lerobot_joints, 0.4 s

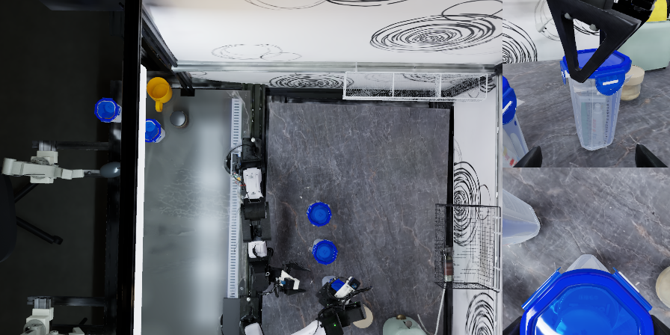R joints 21 92 77 -60 -11 -30, 312 -150 155, 18 27 -95, 79 -61 -3, 86. L joints -84 122 58 49 -74 -13, 201 -116 120, 98 -18 -10, -18 -98 -2, 74. Camera 23 256 2016, -1 2 -100, 100 2 -1
{"right_j1.pos": 21.3, "right_j2.pos": 91.9, "right_j3.pos": 77.3, "right_j4.pos": -59.9, "right_j5.pos": -10.8, "right_j6.pos": -29.7, "right_grip.pos": 91, "left_j1.pos": -84.3, "left_j2.pos": 121.9, "left_j3.pos": 57.6, "left_j4.pos": 49.4, "left_j5.pos": -74.3, "left_j6.pos": -13.4, "left_grip.pos": 78}

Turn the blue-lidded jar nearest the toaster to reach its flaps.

{"right_j1.pos": 22.5, "right_j2.pos": 87.3, "right_j3.pos": 73.7, "right_j4.pos": -55.5, "right_j5.pos": -6.5, "right_j6.pos": -17.7, "right_grip.pos": 87, "left_j1.pos": -84.3, "left_j2.pos": 121.9, "left_j3.pos": 57.6, "left_j4.pos": 49.4, "left_j5.pos": -74.3, "left_j6.pos": -13.4, "left_grip.pos": 77}
